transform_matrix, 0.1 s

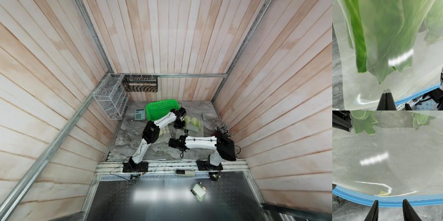R 177 -118 67, 48 -33 -81, -35 -92 16, 34. L 295 -104 85, -16 -41 -90, -23 -87 44, 0. Camera -128 64 886, 63 -2 -77, -2 -100 0
right matrix: 0.802 -0.349 0.484 0.177 -0.205 -0.923 -0.326 -0.118 0.561 0.162 -0.812 0.067; gripper: 0.034
left matrix: 0.959 -0.231 -0.162 0.295 -0.278 -0.867 -0.413 -0.104 -0.045 0.441 -0.896 0.085; gripper: 0.000

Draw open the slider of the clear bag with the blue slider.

right gripper: 0.035
left matrix: 0.958 -0.245 -0.148 0.297 -0.286 -0.841 -0.459 -0.138 -0.012 0.482 -0.876 0.103
